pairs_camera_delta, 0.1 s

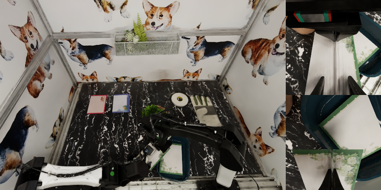R 83 271 789, 2 65 76, 71 53 -47, 2. L 16 317 741, 51 1 86, 72 54 -43, 41. Camera 894, -1 -64 -77

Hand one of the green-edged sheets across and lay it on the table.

R: position x=+0 y=-1 z=+0 rotation rx=+0.2 ry=-0.3 rz=+0.0 grip=-2 | L: position x=+10 y=+5 z=+19 rotation rx=+0.3 ry=+0.9 rz=-1.2 grip=-1
